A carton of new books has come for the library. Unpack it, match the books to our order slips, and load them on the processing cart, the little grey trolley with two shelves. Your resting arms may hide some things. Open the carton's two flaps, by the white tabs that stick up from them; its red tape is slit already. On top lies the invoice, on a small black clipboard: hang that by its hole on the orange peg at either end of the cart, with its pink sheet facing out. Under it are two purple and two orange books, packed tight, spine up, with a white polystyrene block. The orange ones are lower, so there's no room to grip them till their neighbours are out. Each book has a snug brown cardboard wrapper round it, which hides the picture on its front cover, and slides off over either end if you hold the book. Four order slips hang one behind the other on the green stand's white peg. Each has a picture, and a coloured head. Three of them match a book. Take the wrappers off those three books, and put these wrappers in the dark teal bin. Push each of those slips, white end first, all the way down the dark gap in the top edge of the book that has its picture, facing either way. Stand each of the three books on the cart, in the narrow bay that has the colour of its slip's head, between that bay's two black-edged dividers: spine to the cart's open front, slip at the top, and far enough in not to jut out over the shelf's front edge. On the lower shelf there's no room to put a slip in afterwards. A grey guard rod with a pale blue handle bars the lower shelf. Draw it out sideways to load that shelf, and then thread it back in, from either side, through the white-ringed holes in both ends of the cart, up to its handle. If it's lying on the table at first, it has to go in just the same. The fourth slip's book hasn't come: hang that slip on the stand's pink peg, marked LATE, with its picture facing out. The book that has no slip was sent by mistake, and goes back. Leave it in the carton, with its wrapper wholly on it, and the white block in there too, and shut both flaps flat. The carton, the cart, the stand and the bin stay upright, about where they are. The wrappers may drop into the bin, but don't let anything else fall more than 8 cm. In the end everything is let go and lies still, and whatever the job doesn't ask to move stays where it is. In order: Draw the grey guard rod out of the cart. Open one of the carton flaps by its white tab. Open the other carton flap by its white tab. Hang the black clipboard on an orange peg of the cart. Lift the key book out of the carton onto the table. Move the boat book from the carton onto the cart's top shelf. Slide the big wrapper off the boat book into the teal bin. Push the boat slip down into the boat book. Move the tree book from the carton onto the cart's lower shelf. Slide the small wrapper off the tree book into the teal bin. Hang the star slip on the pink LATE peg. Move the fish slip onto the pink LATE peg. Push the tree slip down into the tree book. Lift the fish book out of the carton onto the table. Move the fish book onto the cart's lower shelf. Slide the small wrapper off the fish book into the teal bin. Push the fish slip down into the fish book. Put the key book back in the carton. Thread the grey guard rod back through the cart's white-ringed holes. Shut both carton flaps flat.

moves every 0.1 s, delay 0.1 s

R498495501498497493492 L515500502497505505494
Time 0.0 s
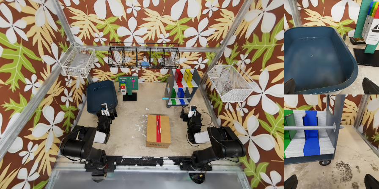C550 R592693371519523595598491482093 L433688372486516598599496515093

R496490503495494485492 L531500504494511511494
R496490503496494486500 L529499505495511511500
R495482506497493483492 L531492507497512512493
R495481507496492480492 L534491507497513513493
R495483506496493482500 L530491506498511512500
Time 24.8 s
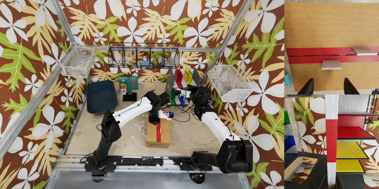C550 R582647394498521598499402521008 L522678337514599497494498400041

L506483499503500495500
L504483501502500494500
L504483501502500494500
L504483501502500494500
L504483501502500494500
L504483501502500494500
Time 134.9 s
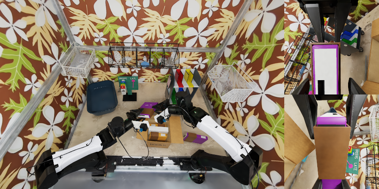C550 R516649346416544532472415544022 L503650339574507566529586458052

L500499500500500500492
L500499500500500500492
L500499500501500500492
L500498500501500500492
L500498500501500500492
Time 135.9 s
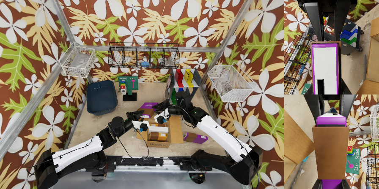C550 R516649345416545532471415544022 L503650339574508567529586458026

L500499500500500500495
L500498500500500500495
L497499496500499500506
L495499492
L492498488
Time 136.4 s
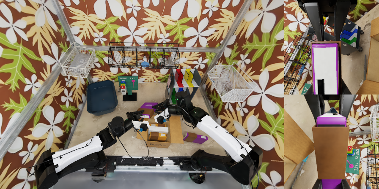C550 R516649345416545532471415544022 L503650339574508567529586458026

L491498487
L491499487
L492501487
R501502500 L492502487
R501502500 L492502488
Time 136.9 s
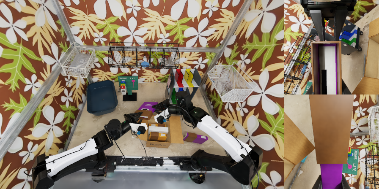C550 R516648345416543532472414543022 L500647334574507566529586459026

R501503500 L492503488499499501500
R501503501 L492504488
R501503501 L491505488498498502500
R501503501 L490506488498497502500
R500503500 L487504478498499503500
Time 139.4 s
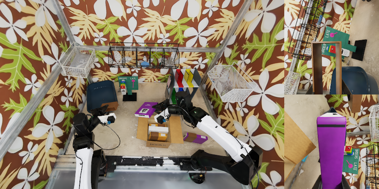C550 R516649346416544532472415544022 L446650349544516588527591470026

L478522522498495504500
L473524526497493504500
L478522521497494503500
L476522521496493502500
L474523522496492502500
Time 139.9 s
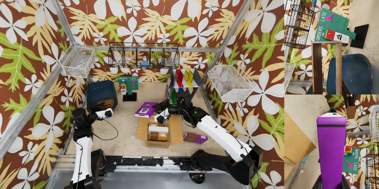C550 R516649346416544532472415544022 L437658359537523590527590467026

L470524526496491502500
L475518522497493502500
L474516522497493501500
L472511523498492501500
L469512528498491501500
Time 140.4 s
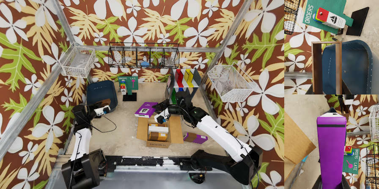C550 R516649346416544532472415544022 L428668368529531590530587460026

L474512523498493501500
L474513522497493500500
L472512523497493499500
L469515526496492498500
L475514520497493498500
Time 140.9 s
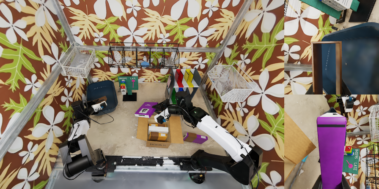C550 R516649346416544532472415544022 L417675377522537590534584458026

L479512516497494498500
L482509514498494497500
L482508514498495497500
L484509512498495497500
L487508509498495497500
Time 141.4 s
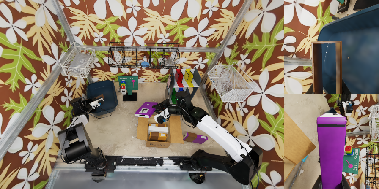C550 R516649346416544532472415544022 L410679384518540590538581456026

L489507507498496497500
L490506506498496497500
L490507506498496497500
L491508506498496497500
L491508506498497497500
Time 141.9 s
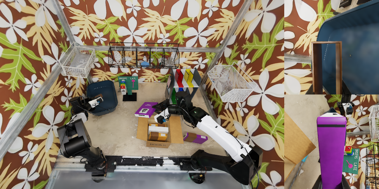C550 R516649346416544532472415544022 L407681387516541590540580456026

L492507504499497497500
L494505502499497498500
L497504500
L498504500
L498504500
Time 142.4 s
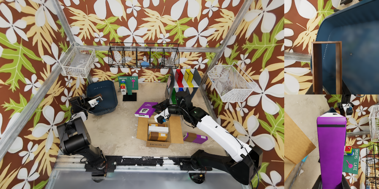C550 R516649346416544532472415544022 L405682388515542590542580456026

L499504500
L499504500
L499504500
L500504500
L500503500
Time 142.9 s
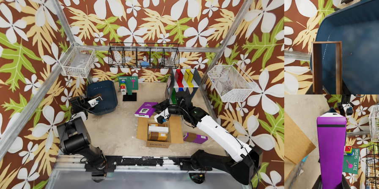C550 R516649346416544532472415544022 L404682388514542590544579456026

L501502499
hold
hold
hold
hold
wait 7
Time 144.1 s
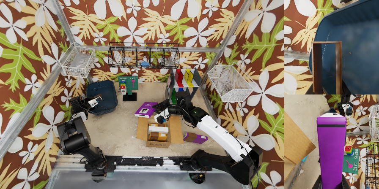C550 R516649346416544532472415544022 L404683388514542590544578456026

hold
R502502505494504505490 L500499500500501500536
R505503510489509509490 L500499500500501500536
R506506513485512512490 L500499500500501500522
R507511515483513513490
R507513513482513514490
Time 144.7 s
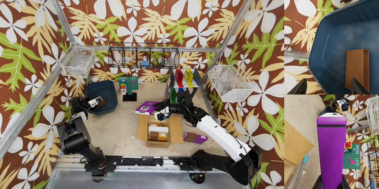C550 R518649349416541535482418554022 L404683388514542590544578456061

R507511514482513515490
R507510514483513515490 L509498502496496494500
R507508514483513516490 L517497503492492487500
R506508514483512516490 L525492505489488482500
R507509515483512517490 L530484507488485479500
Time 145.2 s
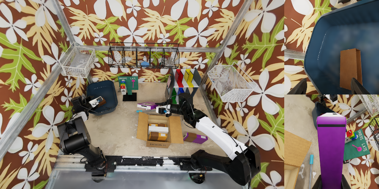C550 R521653354416536541505431572022 L408685388515546587550573453061

R507510515483512517490 L529479508488482479500
R508511515483512517490 L529481508487480478500
R507510515483512517490 L529484507486479478500
R508510515484511517490 L529486506486478479500
R508511515484511516490 L528485505487477480495
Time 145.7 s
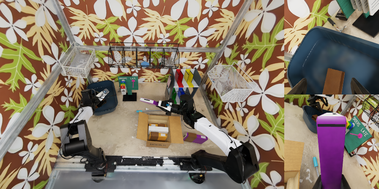C550 R524657360417530547529452583022 L423678393515555582572551453061

R509513514484511516490 L528484505488476481495
R506509509489508512490 L527484504488474482495
R503504505494504508490 L527485505488473482500
R501500502498502504490 L528487506488472483500
L529491507488472483500
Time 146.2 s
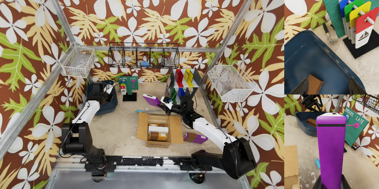C550 R526661364418527551543471585022 L439670396512562578590527465056

R502501501 L528494507489473485500
R502501501 L524495506491475487500
R502502500 L518495505493477490500
R501503499 L513495504495480493500
R501504499 L509496504497483495500
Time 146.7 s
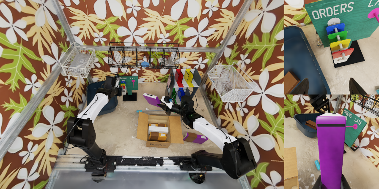C550 R526660364418526551544472585022 L453666399507568573599507484056

L507496503498486496500
L505497503498488497500
L505496504499490498500
L505496504499491499500
L505497504500492500500
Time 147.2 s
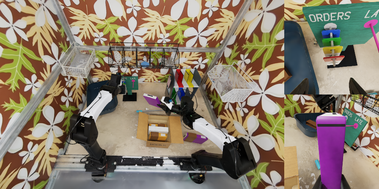C550 R527661364418526551544472585022 L458664400503570571600500496056

L504497504500493500500
L504497504500493500500
L502497504500494501500
L500498504500495501500
L498499503500496502500
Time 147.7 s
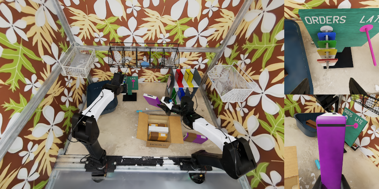C550 R527661364418526551544472585022 L461663401502570571600498500056

L497499503500496502500
L497499503501496502500
L497499503501496502500
L498499502501497502500
L499499502
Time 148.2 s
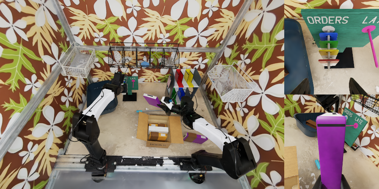C550 R527661364418526551545472585022 L460663401499571571600498502056

hold
hold
hold
hold
hold
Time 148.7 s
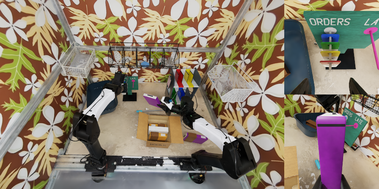C550 R527661364418526551545472585022 L460663401497570571600500504056

L502505506
L502510513
L502510512
L501509513
L500505512
L500501511503501498500
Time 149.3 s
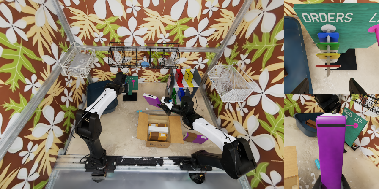C550 R527661364418526552545472585022 L460667404497572569600501504056

L501503511503501498500
L501503511502501498500
L500504512
L499505511
L499504511
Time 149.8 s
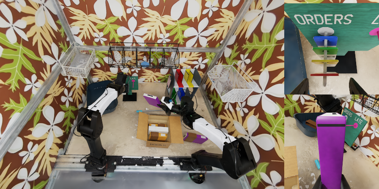C550 R527661364418526552545472585022 L461670407497572570600500504056

L498503511
L498502510
L498500508
L499498506
L499497505
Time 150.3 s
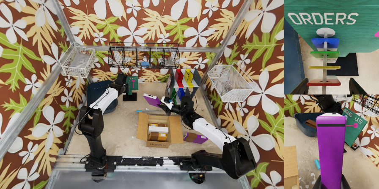C550 R527661364418526552545472585022 L461672409497572570600500504056

L499497505
L499498504
L499499503
hold
hold
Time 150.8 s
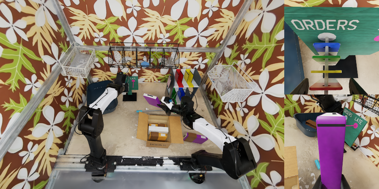C550 R527661364418526552545472585022 L461671410499570571600499503056

hold
hold
hold
R488503508501500501490 L500500499500500501495
R475505517 L500500499500500501495
R465508525502501501490 L500500499500500501492
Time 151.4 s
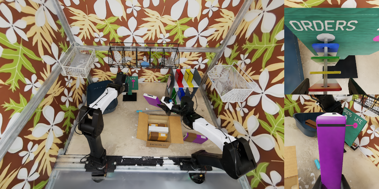C550 R526662364419526552545471585022 L461671410499570571600499503052

R458507529 L500500499500500501492
R459499531503502503490 L500500499500500500492
R459492532505502504490 L500500499500500500492
R471488524505502505490 L500500499500500500492
R483487516505501504490 L501500499500500500492
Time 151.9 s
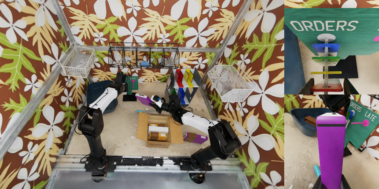C550 R512670372419530550543473586022 L460671410498570571600499503039

R492487510504501504490 L502501499500500500492
R493487509503501504490 L502501499500500500492
R493488508503501504490 L501499497500500500495
R493489508503501503490 L500498494500500500506
R494491506503500503490 L500498487
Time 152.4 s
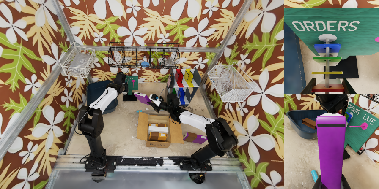C550 R510669374419528551544472585022 L460671410498570571600499503036

R495495503 L499498481
R497499500 L500500469499500500500
L501501462497501500500
L504487463497503498500
L506471469498505496500
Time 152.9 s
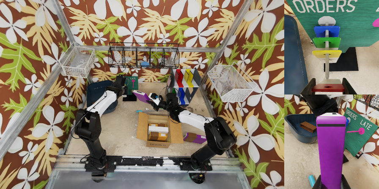C550 R509667376419525552545471584022 L460672403499571570600500502036

L507458472499507494500
L506464479500506495500
L507461480501507494500
L506461479500508494500
L506455476500510493500
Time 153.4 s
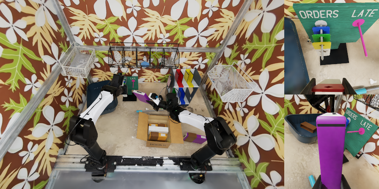C550 R509667376418525552545471584022 L463661396508571570600494495036

L505461479501508495500
L503459478502509494500
L502460477502510494500
L502455477502511492500
L502461479502509494500
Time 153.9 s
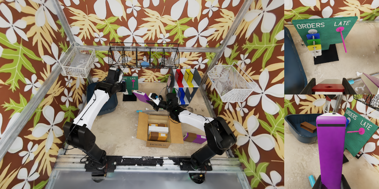C550 R509667376418525552545471584022 L465647392520568571598488485036

L506459478504511493500
L509460476505513492500
L511456475506514491500
L518454473508515490500
L525454471510516490500
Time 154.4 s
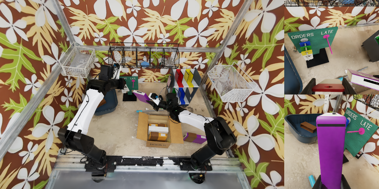C550 R509667376418525552545471584022 L468633387534561571594480472036

L526463473509515491500
L529472476509513492500
L532480480509512493500
L531486483508510494500
L526490487506508494500
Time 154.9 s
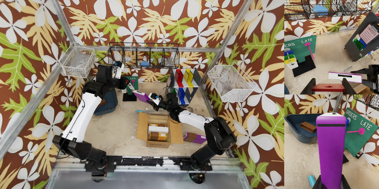C550 R509667376418525552545471584022 L477624379550551570587476456036

L520490490505506494500
L513494492504504495500
L509496493503502496500
L507498493502501497500
L506499494502501497500
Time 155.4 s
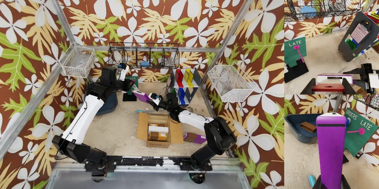C550 R509667376418525552545471584022 L483625378555548568583475450036

L504501495502501497500
L503501495502500498500
L503497495502500498500
L502494495503500498500
L501492495503500497500
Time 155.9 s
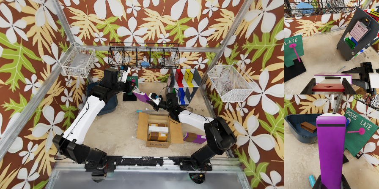C550 R509667376418525552545471584022 L485628378556548567582474450036

L500493495502500498500
L500493494
L499493495
L500494495
L500496497
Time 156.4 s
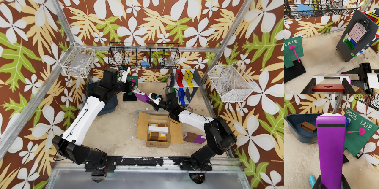C550 R509667376418525552545471584022 L485626377557546568582474449036

hold
L501502500
L500503500
L500503500
L500502501
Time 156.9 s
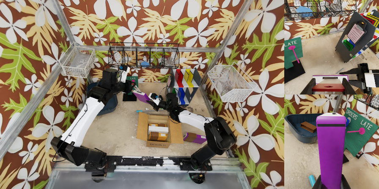C550 R509667376418525552545471584022 L485625376557545568582474449036

hold
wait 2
L500501502501500500490
L500502504
L500505505
L500507505
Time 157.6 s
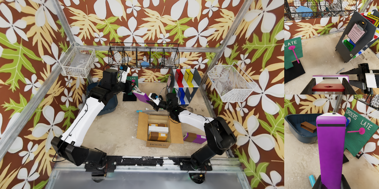C550 R509667376418525552545471584022 L485626376557545569582474449036

L500506504
L500504503
L500502503
L500502502
L500503502
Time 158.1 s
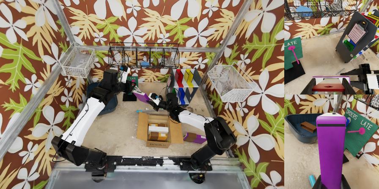C550 R509667376418525552545471584022 L485627377557544569582474449036

L500503502
L500503502
L500503502
L500503501
L500503501
L500503501
L500503501
L500502501
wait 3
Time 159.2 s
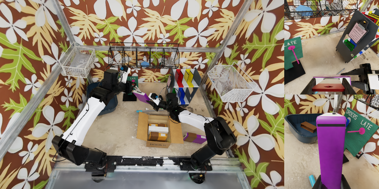C550 R509667376418525552545471584022 L485628377557545569582474449036

hold
L499500500
L498501499
L498501499
hold
L499498499
L499497499
L499497499
L500497499
L500497498
L500497498
L500497498
L500498499
L500498499
L500498499
L500498499
L500498499
